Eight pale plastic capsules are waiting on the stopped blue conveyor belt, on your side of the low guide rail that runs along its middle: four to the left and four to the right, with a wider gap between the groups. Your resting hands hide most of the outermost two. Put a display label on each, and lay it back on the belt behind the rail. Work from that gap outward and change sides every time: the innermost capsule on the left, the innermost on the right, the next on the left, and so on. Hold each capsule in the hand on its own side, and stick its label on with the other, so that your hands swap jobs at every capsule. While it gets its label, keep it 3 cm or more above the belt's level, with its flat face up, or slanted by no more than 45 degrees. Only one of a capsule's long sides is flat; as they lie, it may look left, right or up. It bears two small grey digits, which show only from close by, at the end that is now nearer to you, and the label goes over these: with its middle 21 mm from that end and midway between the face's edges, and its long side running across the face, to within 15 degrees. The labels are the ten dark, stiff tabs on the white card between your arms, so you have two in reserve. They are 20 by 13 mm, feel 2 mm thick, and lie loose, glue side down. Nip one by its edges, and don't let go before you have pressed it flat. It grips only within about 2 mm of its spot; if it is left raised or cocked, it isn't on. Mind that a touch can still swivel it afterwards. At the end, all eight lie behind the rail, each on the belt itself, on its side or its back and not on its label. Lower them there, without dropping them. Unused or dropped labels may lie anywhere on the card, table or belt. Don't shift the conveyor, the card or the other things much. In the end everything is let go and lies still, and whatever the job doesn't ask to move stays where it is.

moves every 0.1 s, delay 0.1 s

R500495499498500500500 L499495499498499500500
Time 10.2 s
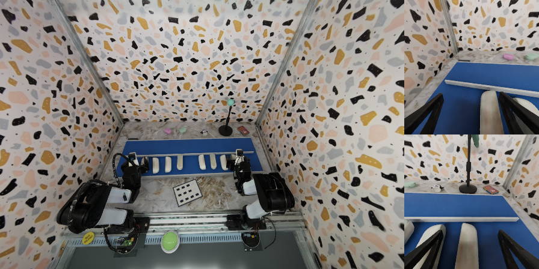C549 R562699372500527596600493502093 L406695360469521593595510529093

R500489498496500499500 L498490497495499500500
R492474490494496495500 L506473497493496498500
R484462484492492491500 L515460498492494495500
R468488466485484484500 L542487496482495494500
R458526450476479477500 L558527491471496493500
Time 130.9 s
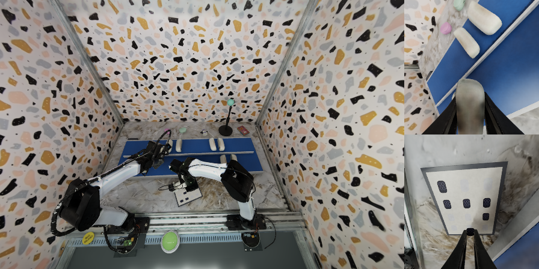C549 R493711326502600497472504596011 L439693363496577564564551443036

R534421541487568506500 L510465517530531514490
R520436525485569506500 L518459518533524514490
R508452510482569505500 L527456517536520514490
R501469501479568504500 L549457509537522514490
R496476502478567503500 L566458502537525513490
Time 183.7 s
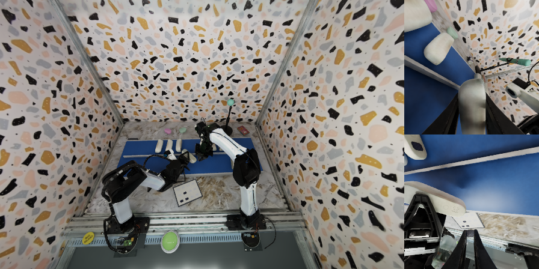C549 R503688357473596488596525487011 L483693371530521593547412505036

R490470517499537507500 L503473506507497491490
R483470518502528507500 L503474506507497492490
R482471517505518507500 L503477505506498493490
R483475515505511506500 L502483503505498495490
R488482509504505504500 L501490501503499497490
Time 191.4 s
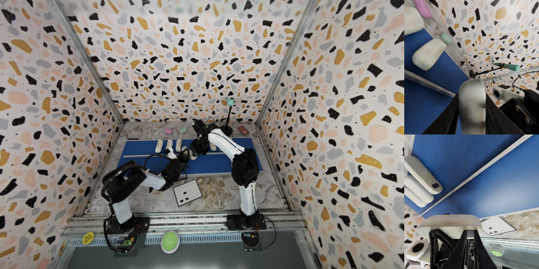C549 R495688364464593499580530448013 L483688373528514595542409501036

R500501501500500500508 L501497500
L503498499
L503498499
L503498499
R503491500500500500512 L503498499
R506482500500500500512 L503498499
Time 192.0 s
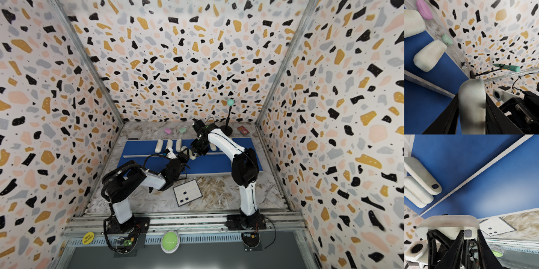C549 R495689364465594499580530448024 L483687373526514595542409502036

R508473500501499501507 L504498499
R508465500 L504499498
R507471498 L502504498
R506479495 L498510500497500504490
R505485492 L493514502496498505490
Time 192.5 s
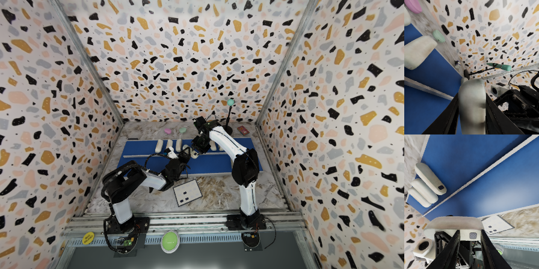C549 R497683366465594501579530447034 L486683373531508595536407496036

R504487492498498501500 L491514502496497506490
R504487493 L492514502496497505490
R504486493 L493514501496497505490
R503487494 L493512501496497505490
R502490495 L494510501497498504490
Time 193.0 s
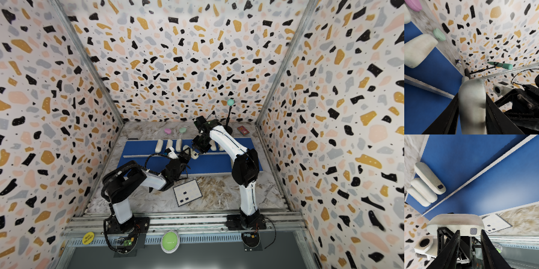C549 R498682366466594500580529448034 L486685372532510594537407497036

R500493495 L495507501498498503490
R499493497 L495503501
R499493499 L496501501
R499494500 L497500501
R499495500 L498499500
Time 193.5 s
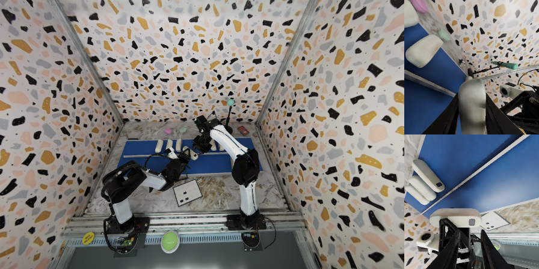C549 R498681364466594498581528448034 L485687372530513594540408500036

R500496500
R500496501
R500496501
R500497501
hold
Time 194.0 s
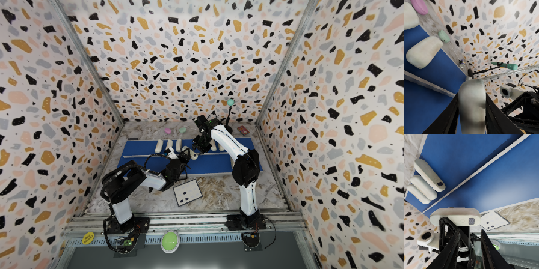C549 R498680364465594499580529448034 L485686373529513595540408500036

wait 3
R508497501
R516493501501499500500
R539497504506492495500 L494506502496504505490
R558504504510486490500 L487511505492508511490
R573518504514479482500 L468522508482517524490
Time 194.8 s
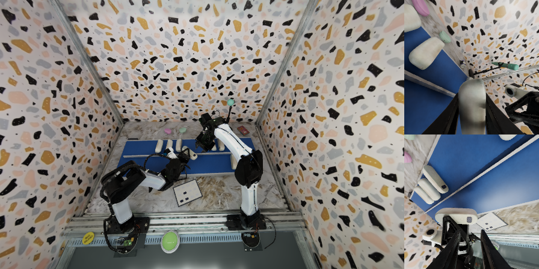C549 R504677367464593503581532451034 L483687373529515594542409501036

R580527507517475477500 L455533508473526535490
R580530512520471475525 L442541503465533542490
R580530516521469473525 L440546497460538545490
R578526514520472475513 L441540492458541544490
R576523511517475476500 L439535486457542542490
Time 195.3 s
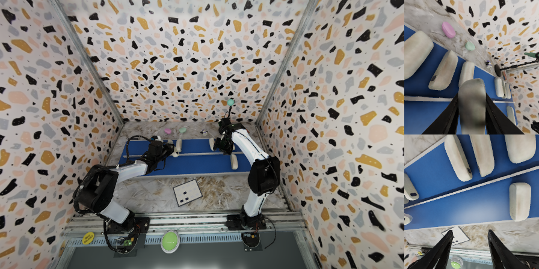C549 R536685368483597515596520480058 L455691383531554578576436514036

R565521503512482480500 L439529495461538537490
R555520498507488484500 L438529504465534534490
R538517496503493489500 L439533512470525526490
R526515495501496492500 L440534519475517520490
R514512498500497495500 L455541516479510513490
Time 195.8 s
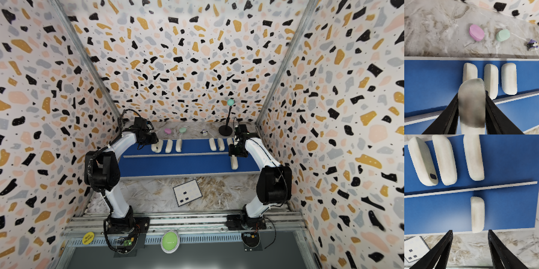C549 R559690367497597526600504496058 L426693395519586547597478502036

R507510498499498496500 L469546513481505509490
R504509499499499497500 L488547502483504505490
R503509498498500497500 L499544496484503502490
R503509498498500497500 L504534493487502500490
R503509497498500497500 L505525494490502500490
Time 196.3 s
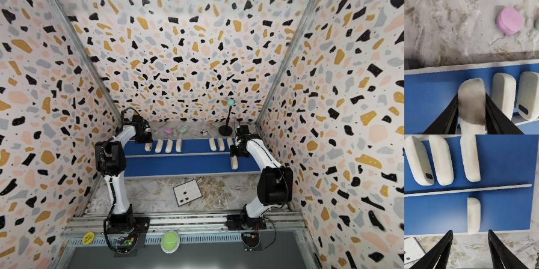C549 R561691368498596527600503498058 L414705401512594532599488500036

R502509497498500498500 L505517495493501499490
R501507498 L505514495494501499490
R500504500 L505513495494501499490
R500502501 L505513495494501499490
R499502500 L505513495494500499490
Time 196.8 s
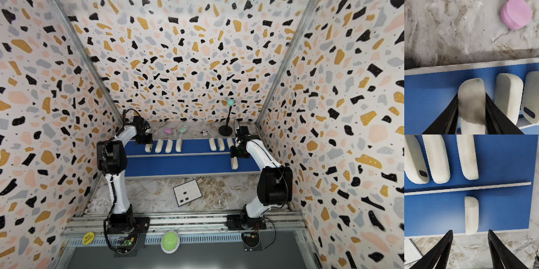C549 R561692367500597526600500498058 L414707401512595530599488499036

R499502500 L505513496494500499490
R499502500 L505512496494500499490
R500502500 L505509496495500499490
R500502500 L504504496497500499490
L504502496
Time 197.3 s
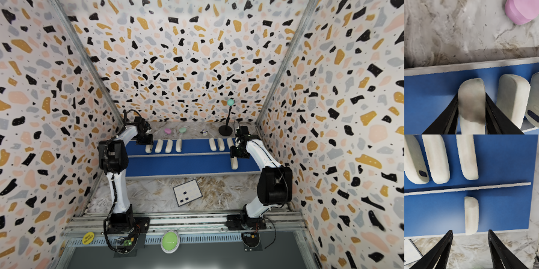C549 R562693367500597526600500498058 L414710401512596526599488499036

L503502498
hold
hold
hold
R502511505500500505500 L500501500500500500517
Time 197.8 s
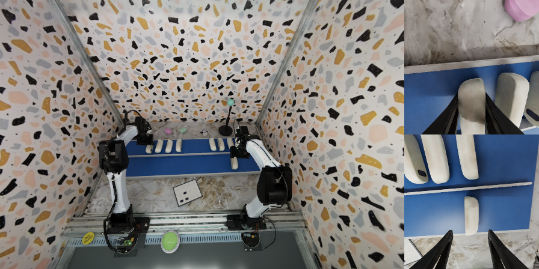C549 R562693367500597526600500498058 L415710400512596524599488499036

R504521509500499509500 L500501500500500500517
R504534513500499512500 L500500500500500500514
R502540515501498512500
R495535515502497509500 L499490499502500500500
R492527515504497506500 L499480498504500500500
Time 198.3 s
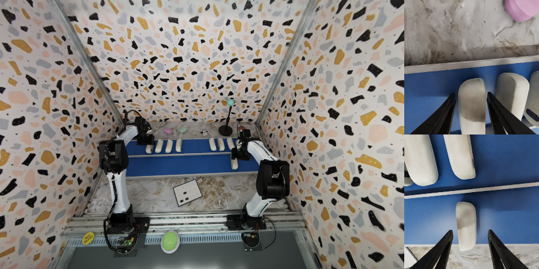C549 R564704369493597522600508496059 L415710400512596524599488499052

R492518514505498504500 L498468496507499499500
R493514511504498503500 L497455494510499499500
R495510508503499503500 L496445494512499499500
R496508505502499503500 L496439496514499500500
R496505503 L500449489512503501500
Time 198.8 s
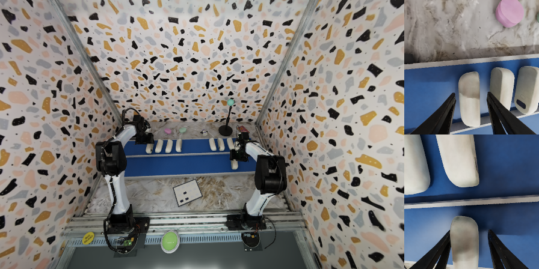C549 R563711373490596525599511498059 L415702399513595530599487499052

R495503501 L505462481508507502500
R496503500500499502489 L518481460502519506500
R496502499500499502489 L531494445498531510500
R497502499500499502482 L542502432494540513500
R497502499500499502488 L544503429494544515500
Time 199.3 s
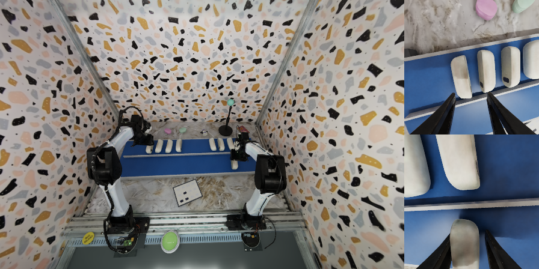C549 R563712374489596526599512498045 L422695387514595529598491481052

R497502498499499502477 L539503430494542516475
R498502498499499501482 L534505429494539516475
R498493496498500501484 L534504432495531514486
R498485494497500501484 L535504435495523511500
R499463494497500501484 L535502434497515509500
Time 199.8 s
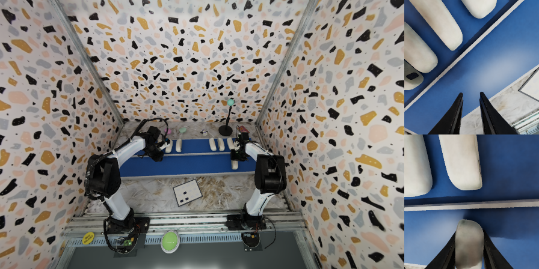C549 R562712374488596526599513498036 L443699360511599511577498436027

R500442495 L534501433498510507500
R500435503502500500490 L533500430498507507500
R500439504505500500490 L532499432499505506500
R500459498503500500490 L535500435500505505500
R500476495 L536501437501505504500
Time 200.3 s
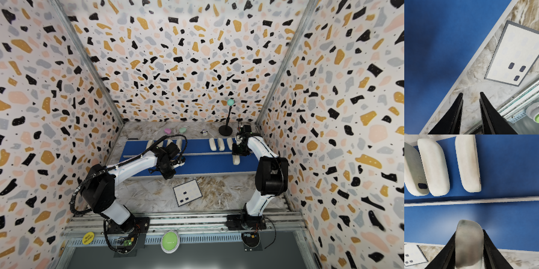C549 R562698375488596524599513498036 L463701333506600504560500420027

R500483496 L540504442502510501500
R500483499 L543507446503515499500
R500482501504500500490 L527518463502512500500
R500482503504500500490 L513529478501508503500
R500483503504500500490 L497535490500504506500
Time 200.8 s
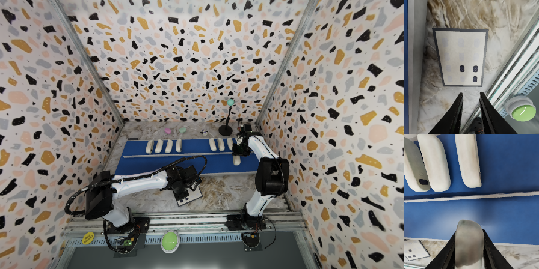C549 R562697373488597522599513498036 L481704310507600503541500409027

R500486503504500500490 L492533493500502507500
R500492501 L492522495501502505500
L493515497501502504500
L493509500502501503500
L493507501502500503500
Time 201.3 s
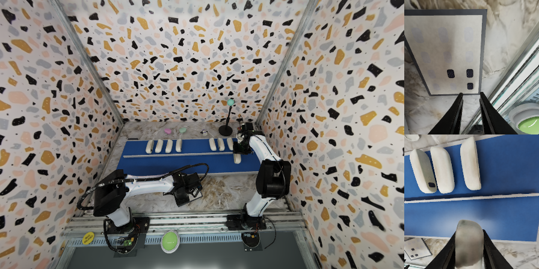C549 R562692373488596525599513499036 L481713307501600500538499408027

R500502501 L492505501
R500502501 L492505501502500503500
R500502501 L491505501502500503500
L491504501502500503500
L492503501
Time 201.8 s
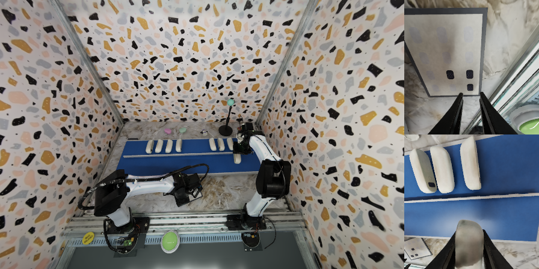C549 R562692373488596525599513499036 L480714306500600500538500407027

L496501501
L498500501
hold
hold
hold
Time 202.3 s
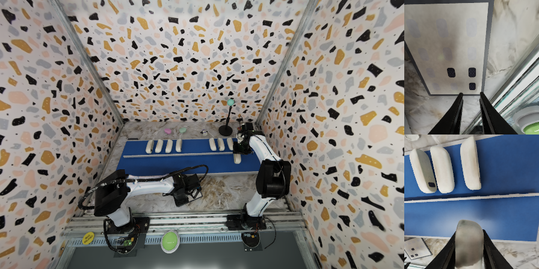C549 R562692374488596526599513499036 L479715307498600502538502407027

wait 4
L501503499
L501507499
L501510499
L502511500
L503510500
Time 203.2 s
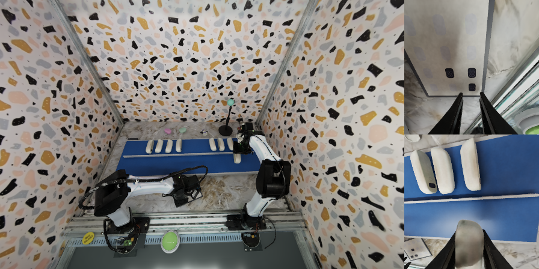C549 R562692374488596526599513499036 L478716306498600502538502407027

L503509500
L502509500
L501508500
L501509500
L501509500
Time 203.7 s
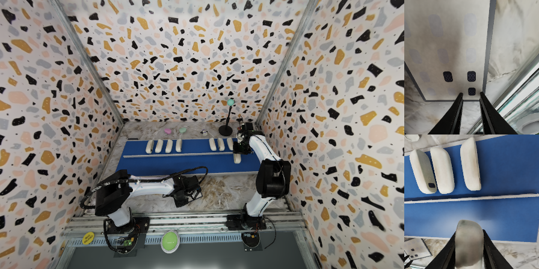C549 R562692374488596526599513499036 L479718307499600502538502407027

L501508500
L501506500
L501505500
L500505500
L500504499
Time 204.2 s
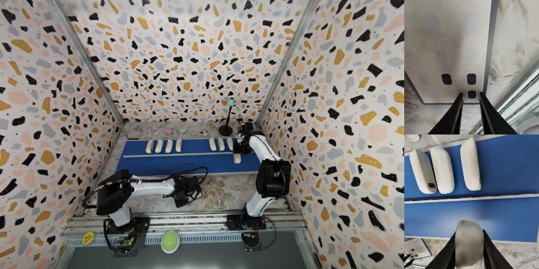C549 R562692374488596526599513499036 L479719307499600502538502407027

L500503499
L500503499
L500503499
R494499502503502503490 L500502499499500500481
R487498504505504506490 L500502500499500500481
R471493509513510513490 L499502502500500501490
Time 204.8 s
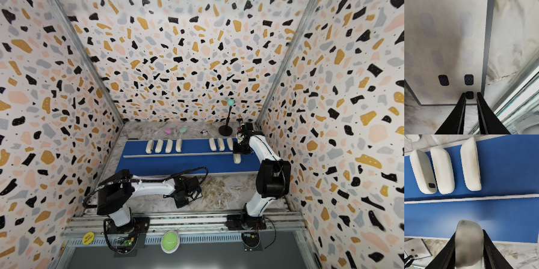C549 R562693374487596526599514498036 L479720306500600501537501407014

R457484515520515520490 L498502503
R448472521528519526490 L498493503
R445461529533522530490 L498485503
R446453533537525532490 L498478503
R447448535538526534490 L500471503
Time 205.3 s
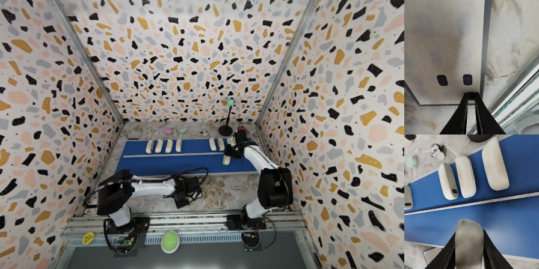C549 R545695374473585545592536488036 L479719305499600500537501407011

R450443532539526535490 L500465508500493498500
R454438531540526536490 L499461512498487497500
R457437525539525536490 L497457526495468494500
R459435520538524536490 L496455537491452492505
R460438514536522536490 L496455543488440490500
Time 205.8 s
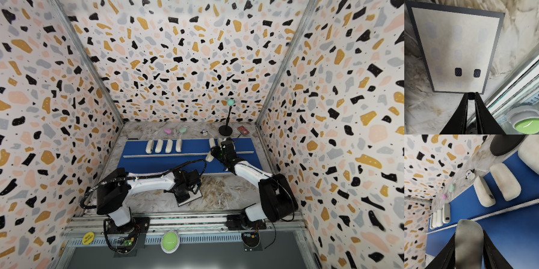C549 R523690376463555574572568486036 L479711311500600498553499415011

R462444510534521536490 L497457542486435490500
R461463505528518531490 L495460536483435492500
R460475501522515528490 L493463531479435494500
R463481500518512522490 L490460536478436494500
R467484500515510519490 L488454542479437494500
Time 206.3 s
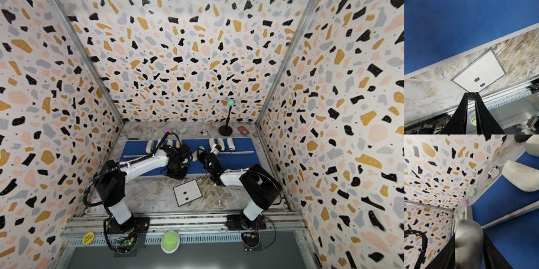C549 R502690374461528588552585496036 L477698331516598491597483482011

R478480504512508516490 L491448557486442490500
R483475507511507514490 L494447566492447488500
R491467510511506513490 L504459554495461489500
R496466510510506512490 L513472540496472491500
R500469509508506511490 L516486519496485494500
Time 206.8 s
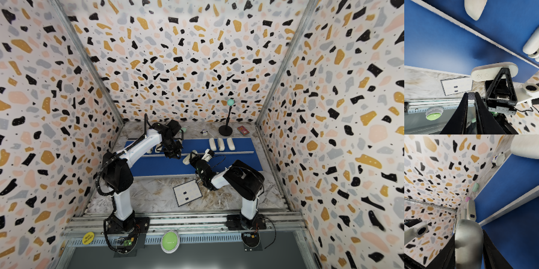C549 R493695372462522590547588498036 L475682358531595499583473548011

R500471508507505510490 L515491507496492496500
R500472508507505510490 L509490499497496497500
R499472508507504509490 L507487497499499496500
R499475507507504508490 L504486496500500496500
R500481504505502506490 L503487496500500496500
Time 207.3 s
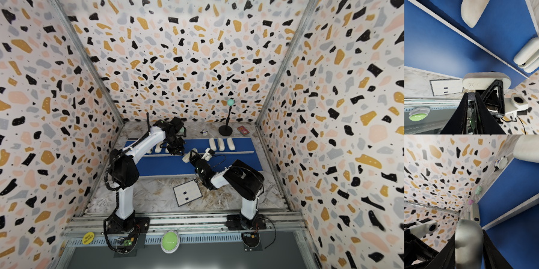C549 R493691373464517592543590500036 L478683362533595500578473557011

R501489502503501504490 L502487497500500497500
R500495500 L502487497500500497500
R500498499 L502487497500501497500
L501489498
L500493498
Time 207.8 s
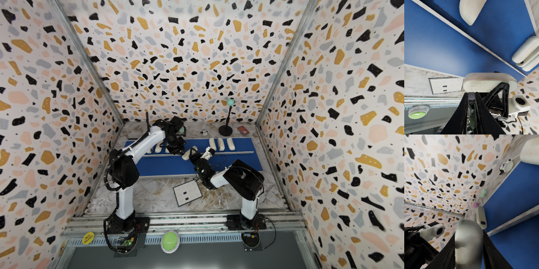C549 R493687374465512593539592503036 L479681362534594499577472558011

L499495499
L499497500
L499496501
L500496501
L500497501
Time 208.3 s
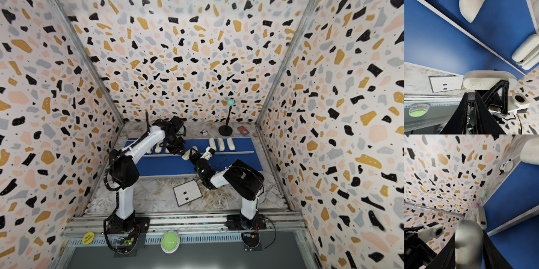C549 R493687374465512593539592503036 L479681361535594498577472558011

L500498500
hold
hold
hold
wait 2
R500502499
